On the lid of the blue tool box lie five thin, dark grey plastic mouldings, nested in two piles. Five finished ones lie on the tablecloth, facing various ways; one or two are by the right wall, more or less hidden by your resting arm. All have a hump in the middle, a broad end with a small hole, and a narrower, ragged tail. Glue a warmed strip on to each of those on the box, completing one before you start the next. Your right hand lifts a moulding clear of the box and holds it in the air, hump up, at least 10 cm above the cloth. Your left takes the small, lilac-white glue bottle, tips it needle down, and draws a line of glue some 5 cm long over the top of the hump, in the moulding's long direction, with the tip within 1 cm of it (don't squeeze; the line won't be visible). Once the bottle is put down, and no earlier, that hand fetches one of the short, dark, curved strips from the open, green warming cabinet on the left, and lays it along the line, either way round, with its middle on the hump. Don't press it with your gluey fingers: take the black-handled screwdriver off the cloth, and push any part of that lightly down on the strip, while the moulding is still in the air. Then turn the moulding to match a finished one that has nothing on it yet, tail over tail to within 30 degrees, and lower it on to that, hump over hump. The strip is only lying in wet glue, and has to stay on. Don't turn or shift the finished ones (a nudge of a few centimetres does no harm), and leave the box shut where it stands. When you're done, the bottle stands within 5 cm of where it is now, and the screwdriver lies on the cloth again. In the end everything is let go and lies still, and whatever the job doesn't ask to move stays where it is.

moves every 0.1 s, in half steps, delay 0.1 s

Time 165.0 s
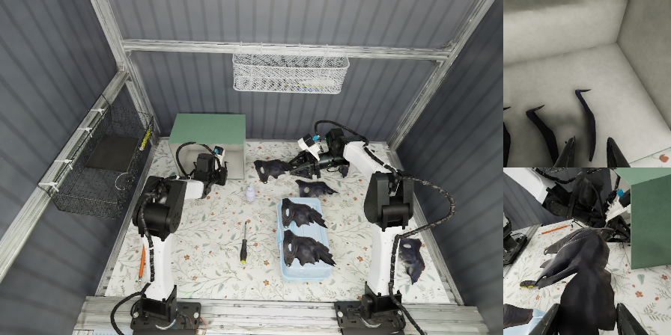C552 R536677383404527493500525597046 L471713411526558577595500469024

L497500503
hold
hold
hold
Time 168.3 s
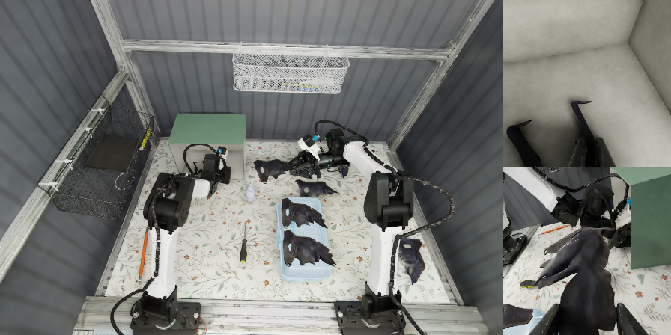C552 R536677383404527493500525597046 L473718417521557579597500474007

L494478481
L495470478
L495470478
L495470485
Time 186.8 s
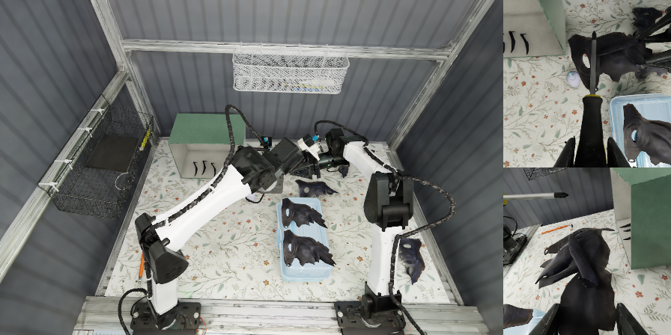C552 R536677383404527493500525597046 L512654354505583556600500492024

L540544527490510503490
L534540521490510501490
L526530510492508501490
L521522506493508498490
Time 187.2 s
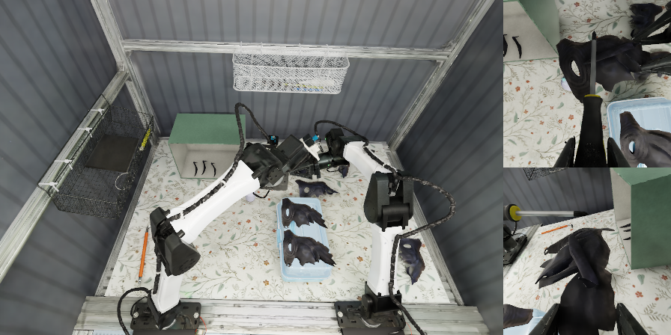C552 R536677383404527493500525597046 L515658358504584554599502490024

L520520504493508498490
L518522503493508498490
L518522503493508498490
L518520503493508498490
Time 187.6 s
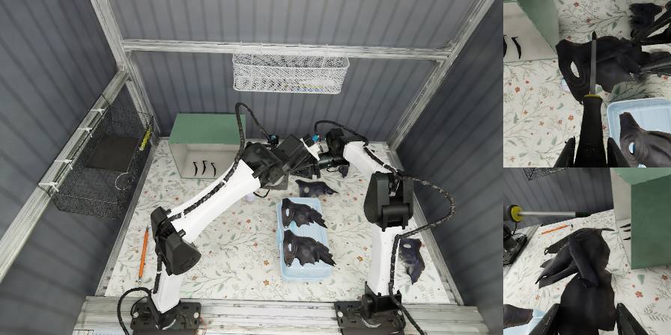C552 R536677383404527493500525597046 L515658359504584554599502489024

L518520503495506497490
L514516504
L509510503
L503506501
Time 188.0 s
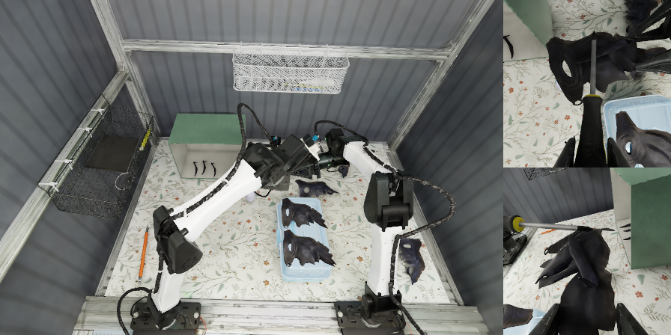C552 R536677383404527493500525597046 L517659359507585552599501486024

L500506500
L497506499
L497506499
hold
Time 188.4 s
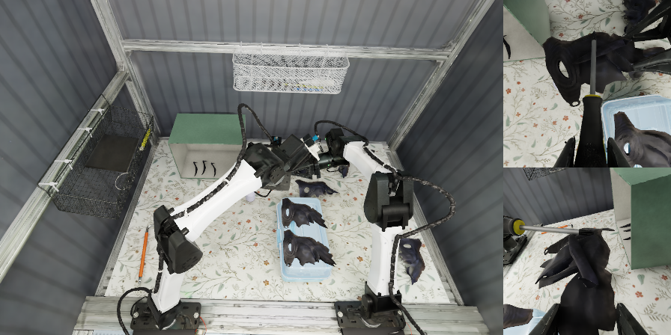C552 R536677383404527493500525597046 L518660359507585552599500486024

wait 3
L503502501
L506506504503498497490
L504510505
L501512502502498499490
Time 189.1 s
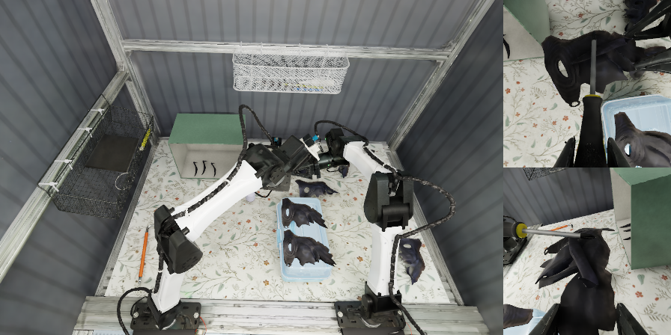C552 R536677383404528493500525597046 L518662359507585552599501486024

L500500500
L496500495
L493502492
L490504489496500501490
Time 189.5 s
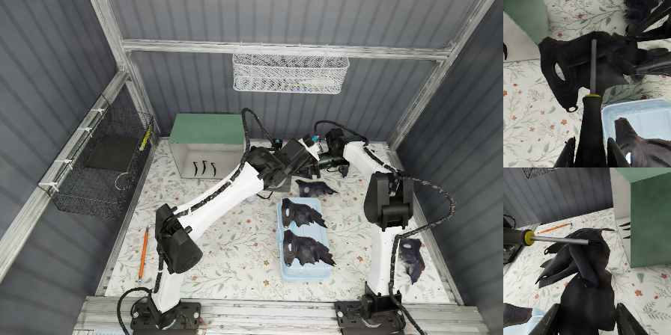C552 R536677383404529493501525597046 L519664361507585553599501487024

R500494500 L489500485
R500494500 L488496483
R500494500 L488496483
R498494501 L488496483
R498494501 L488496483
R498494501 L488496483
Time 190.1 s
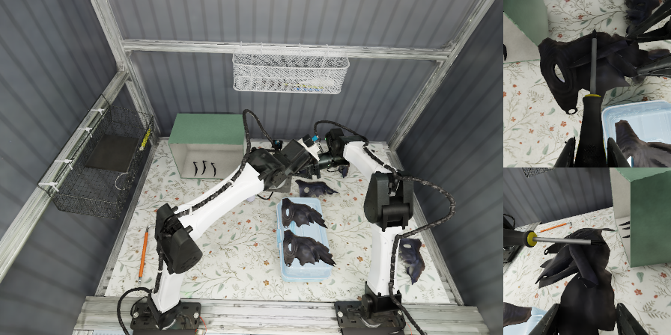C552 R536677383404529494501525597046 L519665361506584553599501487024

R500494500 L488496483
R500496500 L489496485
L489498487
L493502490
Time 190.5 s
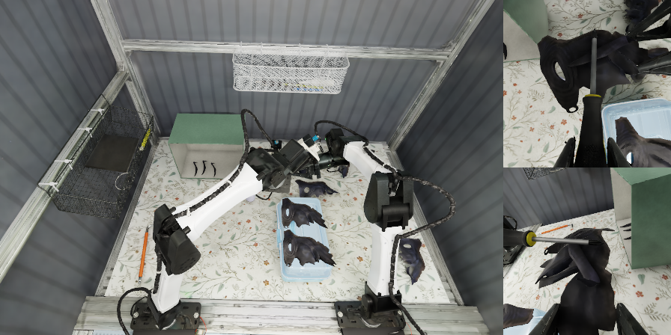C552 R536677383404527493500525597046 L518664360507585553599500486024

L496504495
L499504496
L499504498
L499504498
L499504498
L499504498
L499504498
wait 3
L494496494497500503506
L488488489494500508500
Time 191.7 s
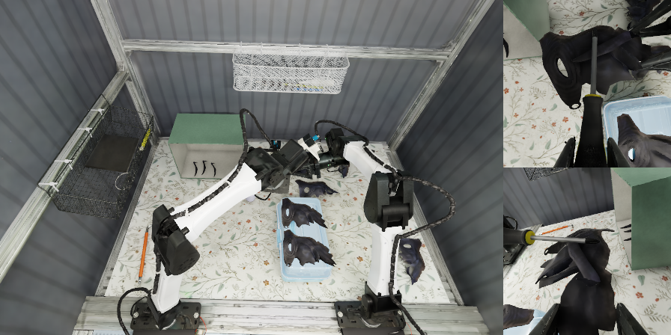C552 R536676383404527493500525597046 L517664359506585552599501487024

L497474497499500503500
R500504500 L513458515508500493500
R499508498 L523466526512498492500
R499510498 L524476530514498491500
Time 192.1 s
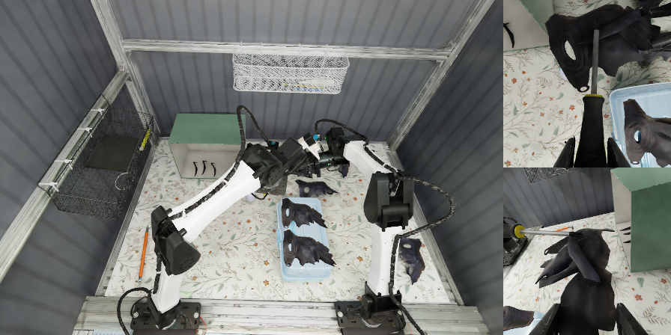C552 R536675383404526493500524597046 L515662355504588547599503485025

R501510497 L522484531513498494500
R502510499 L520486529513498494500
R501510497 L520486529515498493500
R501510497 L522482531517498493500
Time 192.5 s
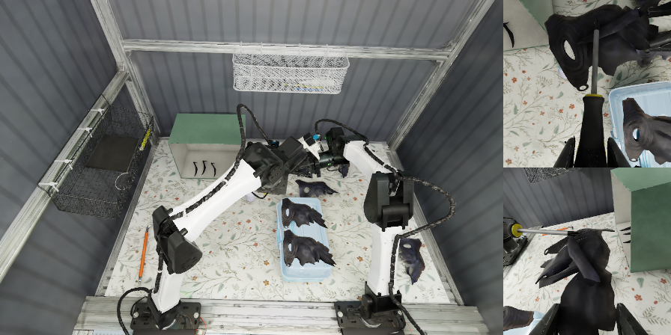C552 R536675383404526493500524597046 L515661355504589546599503485025

R501510497 L520482529515498493500
R501510497 L517482526515498493500
R501510497 L511486520511498496500
R502508499 L504492511508498498500
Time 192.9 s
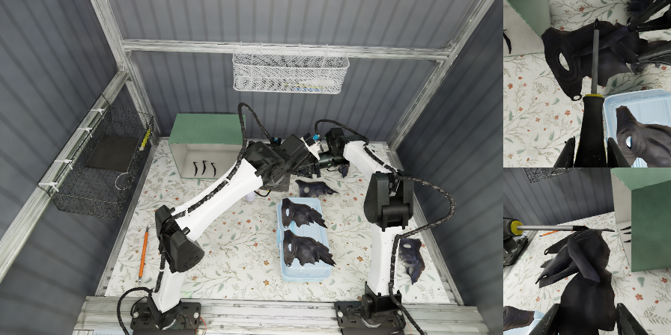C552 R536676383404526493500525597046 L517660358506587549599501486025

R502504499 L500496506
hold
hold
L499502496
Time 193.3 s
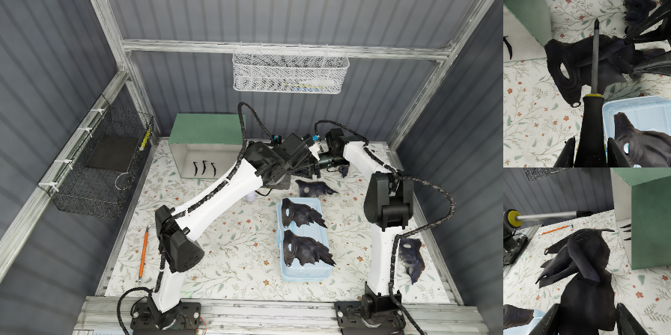C552 R536676383404527493500525597046 L518659359507585552599500487025

L499502496
L499502496
L497502497
L499502496
L497502497
L499502496
L497502497
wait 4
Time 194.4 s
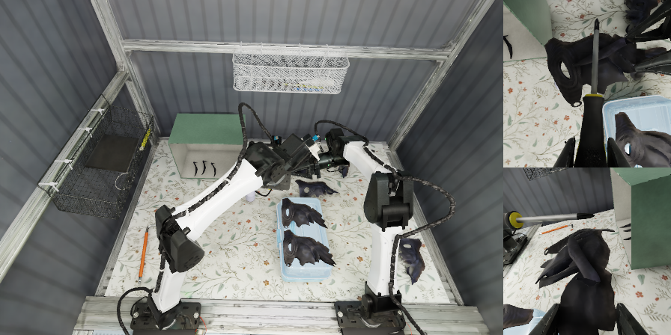C552 R536677383404527493500525597046 L518660359506585552599501487025

hold
L493492490499500503500
L488484481497498505500
R506500513506504500490 L486472477501496502500
R512502525511508501490 L489458480508494498500
R531502543515518501490 L500460487518492492500
R549496560520526502490 L504458492527490485500
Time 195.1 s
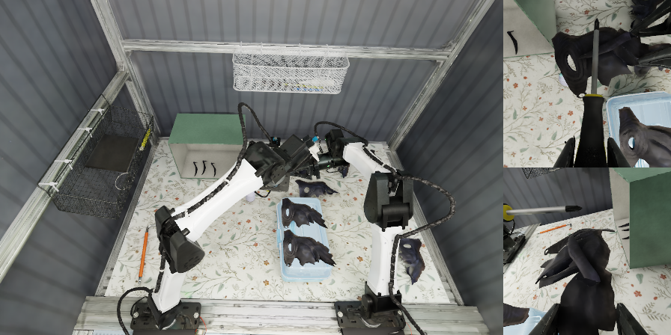C552 R537679384404527495501524597046 L516659357503586551599503488025

R576484574526536502490 L496470489527490485500
R591468586532544502490 L494480489527488485500
R607462590532552502490 L494494487523490486500
R616462593530558503490 L495506485521490487500
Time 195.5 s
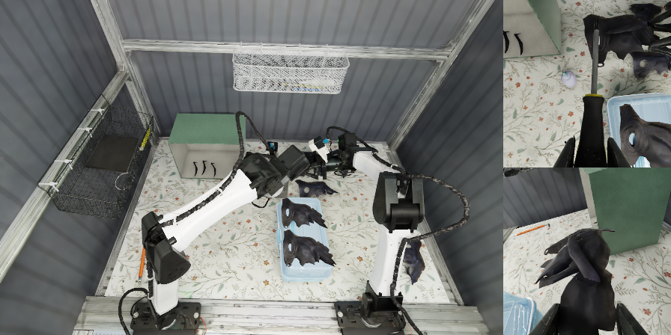C552 R548684392405527513519520596046 L514659353503581558600502491025

R624468592524566503490 L494518481518492486500
R630472590521574501490 L495522478518492484500
R635476585517582501490 L494534475519492481500
R638474582515590501490 L493542471521492481500
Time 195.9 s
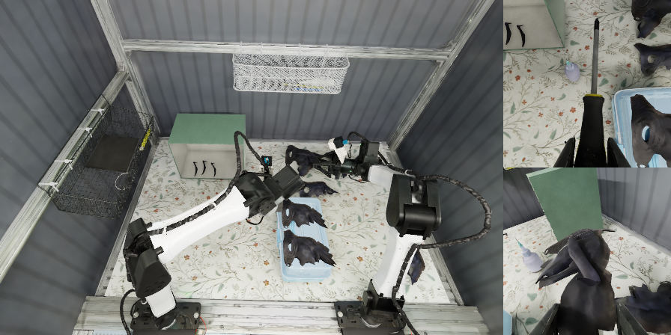C552 R567689402414526544549519585046 L511667347503579561600501494025

R635472574515594500490 L485566461523490480500
R635472568516598499490 L481580454523490480500
R630470559517598494490 L478590450521492481500
R629468553518598492490 L480590452519492481500
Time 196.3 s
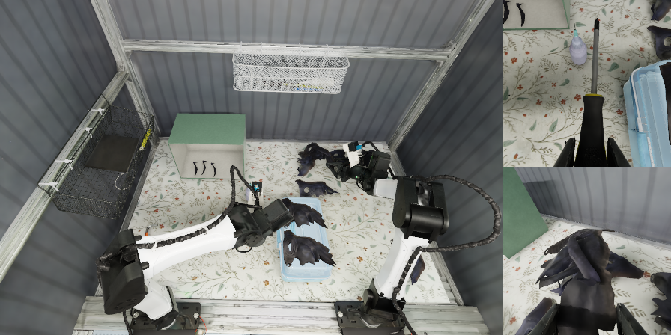C552 R585697408440532574580522556046 L504683337503576565600500495025

R619468544520592489490 L486582458517494482500
R610466534522586489490 L490576463513496483500
R587462529524572488490 L496564476512498486500
R565460525525560488490 L498554488509498489500
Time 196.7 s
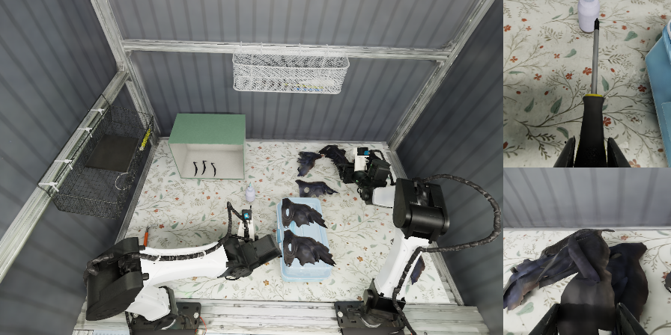C552 R600704411476537590597518518046 L498701327504574567600499495025

R537468524526542489490 L501548497504498494500
R520482523525528494490 L500550500499498498500
R514504518518518496490 L496548499499498504500
R511522513514512498490 L489542499497498509500
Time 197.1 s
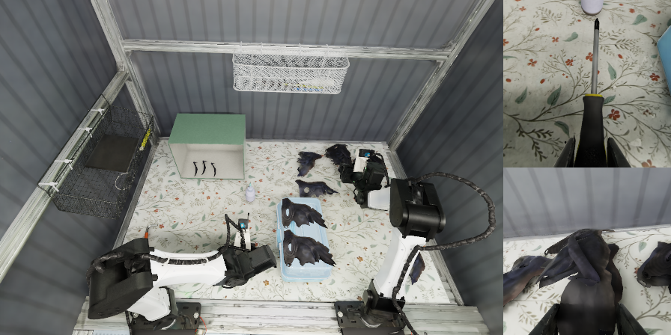C552 R604706412493535593599513502046 L497709325506573568600497495025

R510516511512510498490 L494526500498498507500
R508504512512508498490 L496514501
R507484515515506500490 L498510501
R506470517516506499490 L498510501
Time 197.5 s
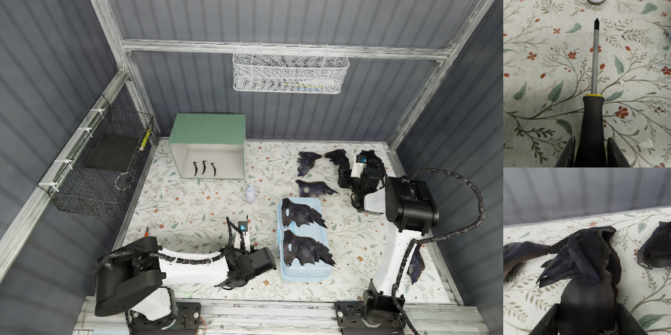C552 R604714411495539592599513499046 L496712325504574567600499495025

R506468517518506498490 L498510501
R506468517516506499490 L498510501
R506470517516504497490 L498508501
R505470515516504497490 L498506501
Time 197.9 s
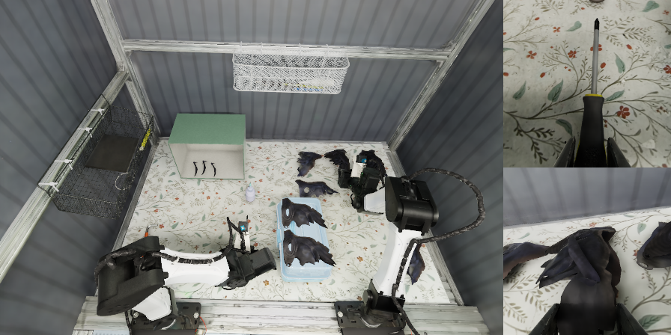C552 R605714411496538592599514499046 L496713325503574567600500495025

R503472516514504498490
R502474514512504498490
R502478512510502499490
R503484510508502499490
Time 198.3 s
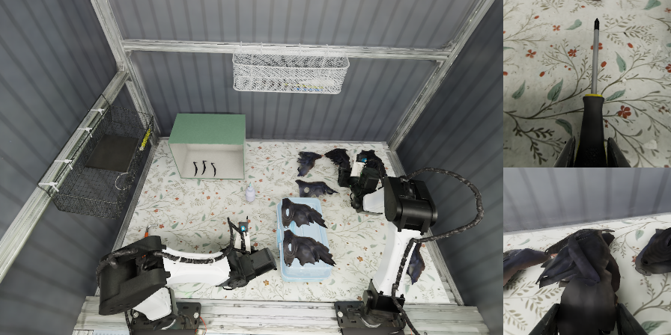C552 R605712412497534594599513498046 L496714325503574567600500496025

R504490505
R503494503
R501494504
R501496502
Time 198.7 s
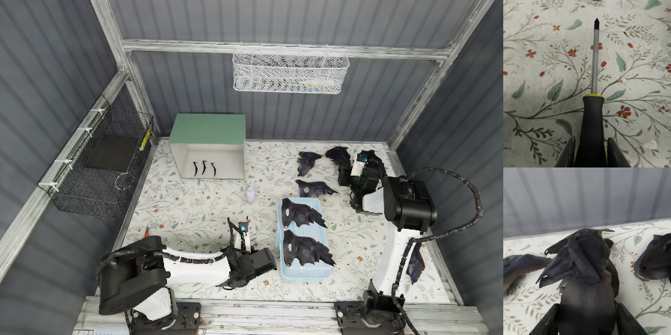C552 R605711413498531595599513498046 L496714325503574567600500496025

hold
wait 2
R501504502502498499490 L504504501499500498500
R499506504506498498490 L509510501499500496500
R499516503 L506518500
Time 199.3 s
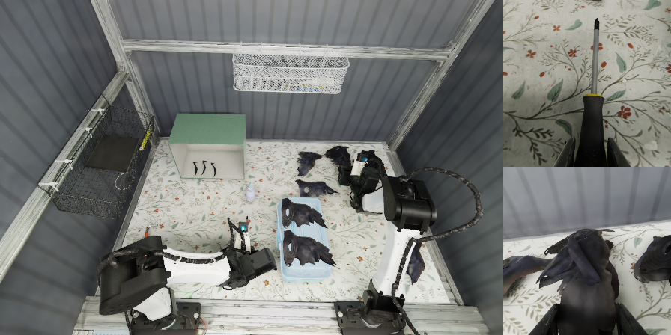C552 R605710413498531595599513498046 L496714325503574567600500496025

R498524501502498499490 L504524499497502497500
R497522499 L503522497
R497518499 L504518499495502497500
R497514499500498500490 L504516499493502498500
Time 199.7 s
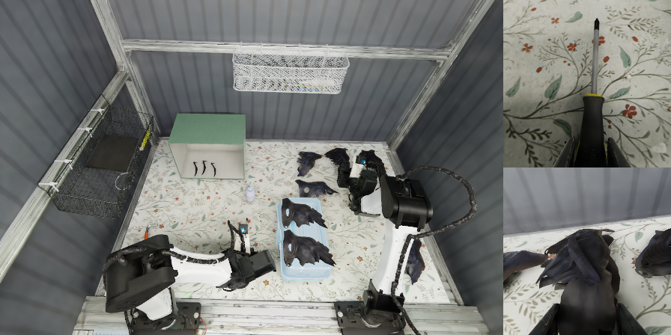C552 R605714413498531595599513498046 L495717325503574567600500496025

R497518499 L502516499494500500500
R497512499 L501512497494502500500
R497508499 L501510496494502500500
L503506495493502498500
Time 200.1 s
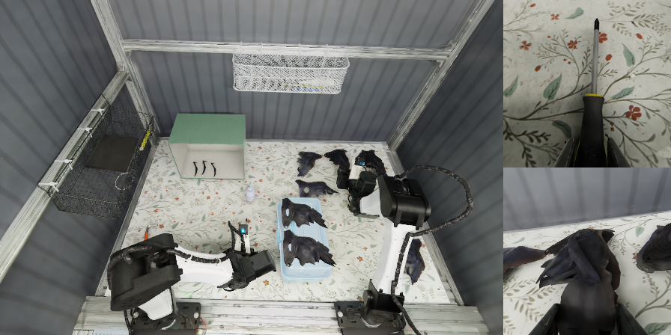C552 R605717413498531595599513498046 L495719325502575567600501496025

L503504497493502498500
R498502501499498498524 L503504497493502498526
R498502501499498498524 L504504494493502498526
R497502499497498499516 L504504494493504498516
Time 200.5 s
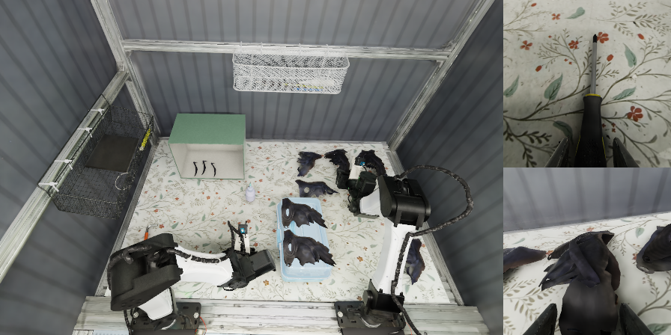C552 R605716413498530595599513498060 L495719325502575566600501497042

R497504499 L504502494
R497504499 L503502497
R499504498
R499504498
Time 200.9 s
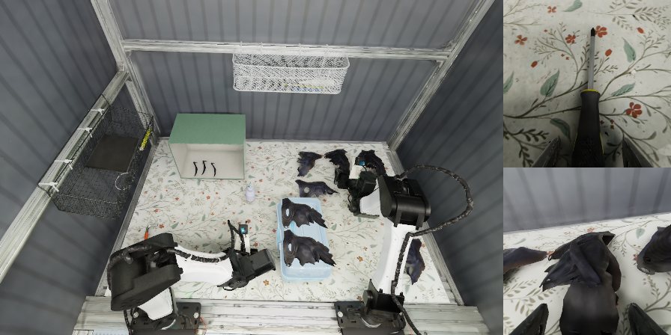C552 R605716413498530595599513498068 L495720324503577564600500496050

R499504498
R499504498
R501504497 L501496502
hold
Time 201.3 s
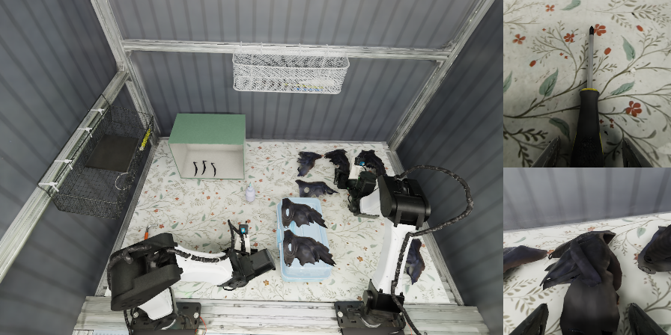C552 R605717413498531595599512498068 L495720324503577564600500495050

hold
hold
hold
hold
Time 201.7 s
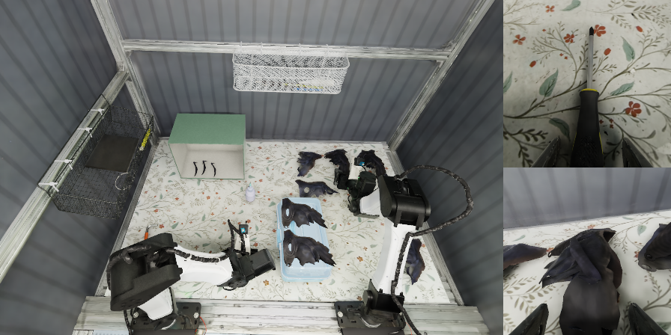C552 R605717413498532595599512498068 L496720324503577564600500495050

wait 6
R499494496498500501500 L486492494498498507500
R499490492 L471484488496498514500
R498476488494500502500 L475460487497498511500
R499460484 L484438488500500506500
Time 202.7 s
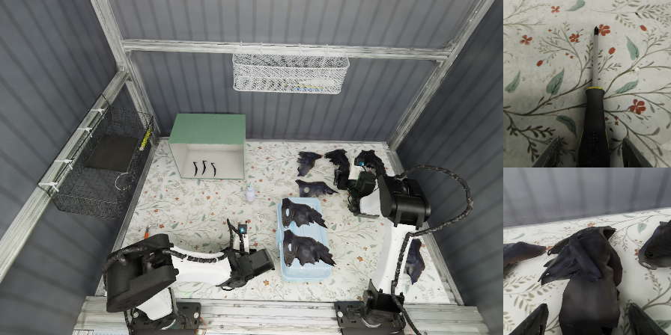C552 R605718413497533594599512498068 L493718324501578563600503495050

R498446480496500501500 L506436494496506495500
R497446478 L516446497491512490500
R490462470489494499500 L534468508483526480500
R486476463482490497500 L551480521478538471500
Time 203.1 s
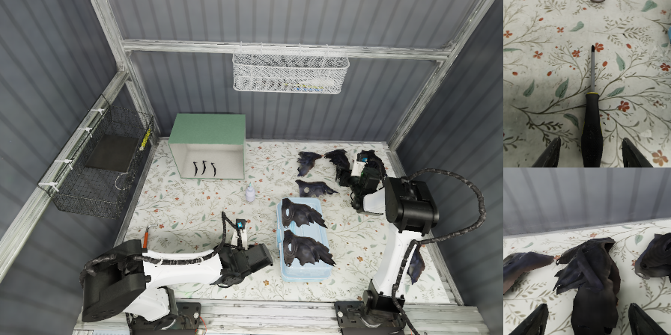C552 R604709411497533594599513499068 L494709324506578562600498493050

R472490440472474490500 L552484538483542466500
R463500419463462484500 L550486545488548464500
R452502389458450482500 L543490547496550468500
R441504370455442483500 L539488550502552468500
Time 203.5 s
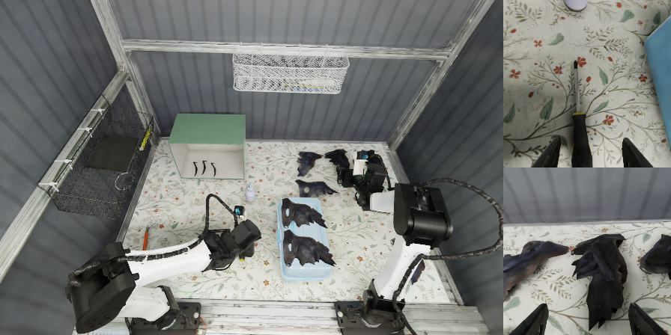C552 R601703404488542590599508510068 L496706332525581554597482482050

R429494344456432487494 L543482555512556465515
R421488326457426491494 L542478560518558465515
R420478316463426497500 L537482564525560467508
R418472312469426502500 L534484567531560467500
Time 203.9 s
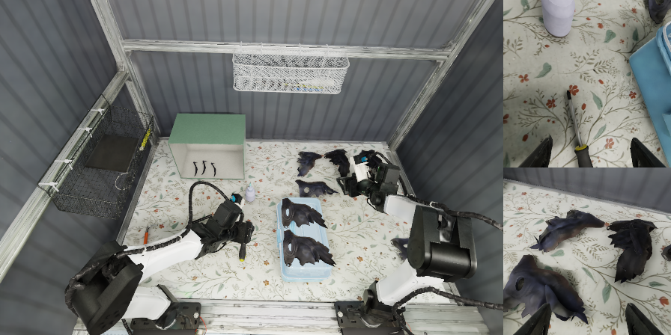C552 R593695385468556576593501538063 L496706342544575549589470466064

R421470320475430506500 L529484564536558469500
R423468325480434511500 L526482561541556470500
R428466342484442516500 L525478557545554471500
R433462358489448518500 L522476554548552472500
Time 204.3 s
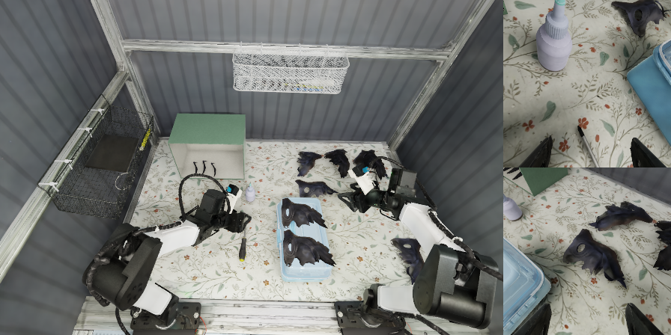C552 R584685363448560560576501565063 L494707354561564547577466447065

R439462377493454519500 L521476552550552473500
R443460390495460518500 L520474550553550475500
R448464405497464518500 L521472552557548475500
R451470415499466517500 L520468555560546477500
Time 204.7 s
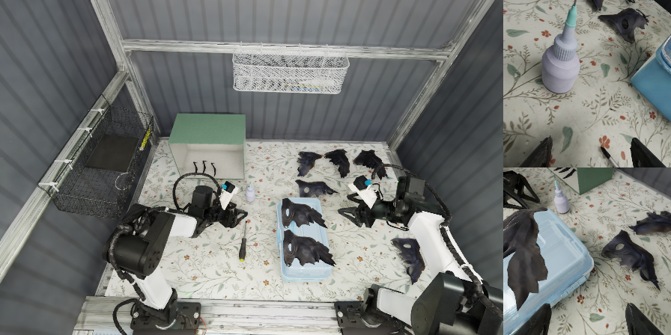C552 R577679347435558549561503579063 L492711361574552544564468430065

R458478436500472515500 L517468551560544478500
R466484452502476512500 L515472546558542479500
R465492469503482510500 L514474537557540482500
R464500480505484509500 L514480531556538484500
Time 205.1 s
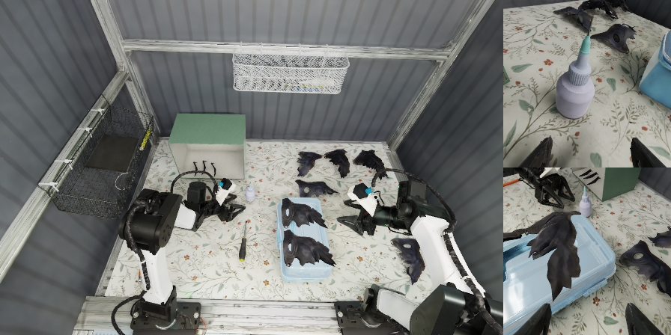C552 R573676340428555543551500586063 L491712370583537542551480416065

R459514490501488508500 L513486527551534488500
R457530497497494509500 L511494526547532489500
R462534491489496512500 L509502520535524491500
R469532483485498511500 L507508515523518493500
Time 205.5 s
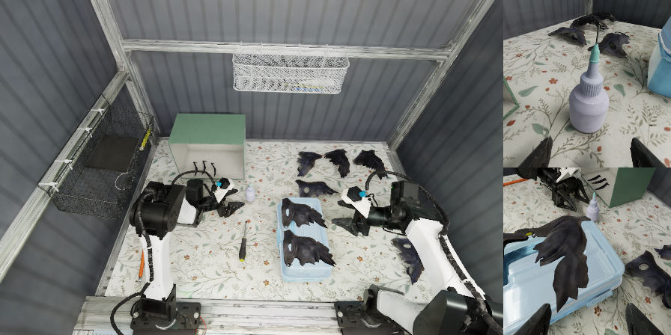C552 R568678340425553540545496589063 L491713376589526538541494409065

R482520483486500509500 L508502504515514495500
R488516483485500507500 L510496499513514496500
R491512484487500506500 L510492497511512494500
R491512484487500506500 L510494497509512495500
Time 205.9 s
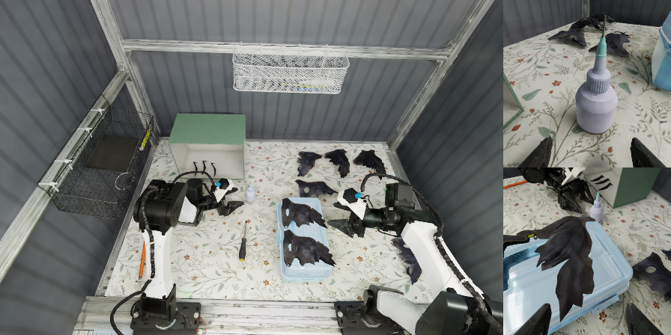C552 R566679340424552539545498589063 L491714378590524537539498408065

R493512483487500506500 L510496497507510496500
R493514483487500506500 L509498495507510496500
R493512485489500506500 L507500496505508496500
R494508487491498505500 L504500494503506497500
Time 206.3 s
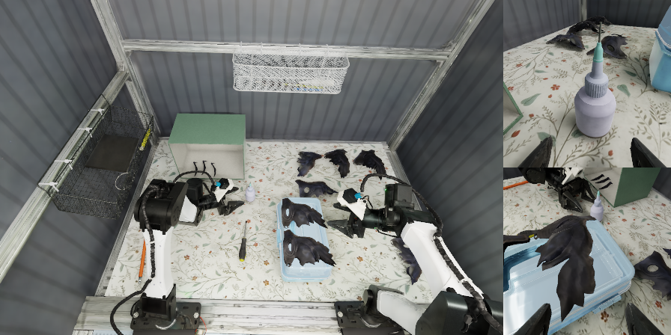C552 R566680339424552539545500589063 L492714378591522535536499407065

R494504489493498504500 L504498499
R496502493495498504500 L502496499
R496500495
hold
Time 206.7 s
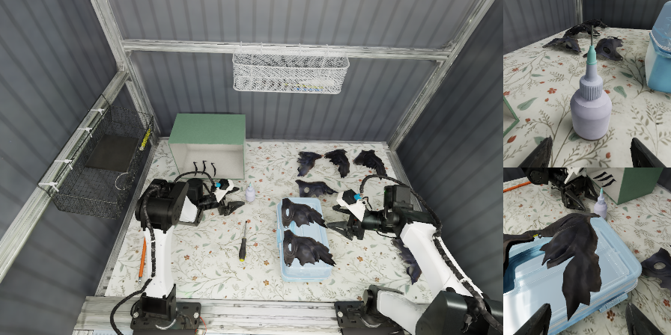C552 R565681338423552537545503589063 L492713377592520534534501406065

hold
hold
hold
hold
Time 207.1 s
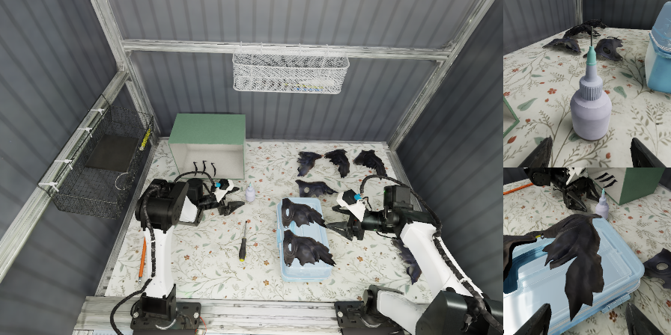C552 R565681337423552536545504589063 L492713377592520534534501406065

hold
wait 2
R495498516506504498500 L503502503
R490498533510506499500 L506504504
R481504538511506501500 L515504508500498500500
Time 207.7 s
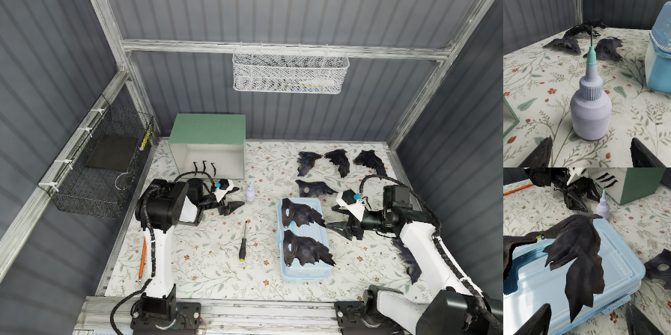C552 R564681338422551536544504590063 L492713377592520534534501406065

R477510539509510501500 L523506512
R474518529503508501500 L528504516
R473522521497506499500 L535502518
R485520518499506498500 L535500518
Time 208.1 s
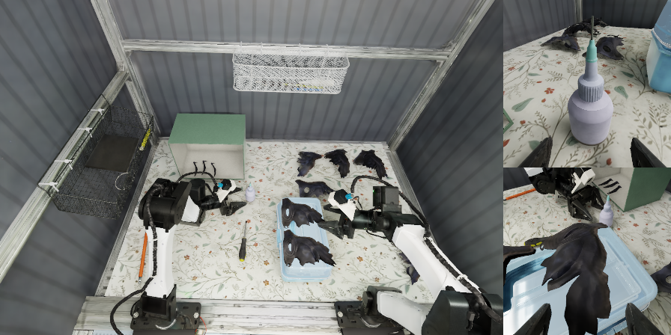C552 R558683339420549535542505590063 L495715378592520533534500406065

R495518516499508496500 L533502519
R505516515501508496500 L528502516
R507514517503508495500 L524500515500496500500
R508516512503508495500 L519498513
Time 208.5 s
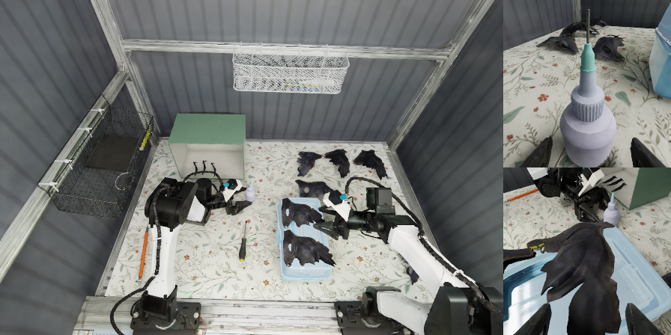C552 R556685339419549533542508590063 L500716379592521533533500406065

R507518510500506494500 L514496512
R507514510502506493500 L509498510
R508508512504506494500 L507498508
R508506512504506494500 L507498508
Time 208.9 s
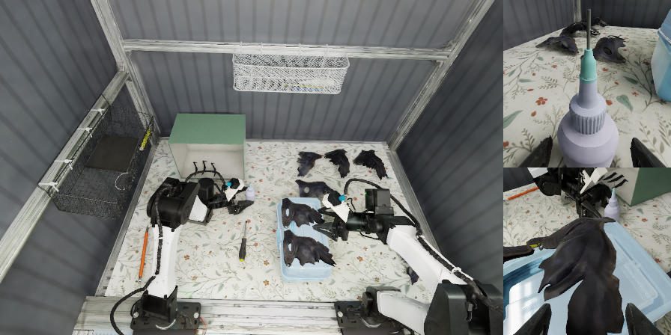C552 R555687339419549532542510590063 L501716380592521533534500406065

R509504514504506494500 L507496508
R509502514504506494500 L504498507
R509502514504506494500 L501498504
R508502512504506494500
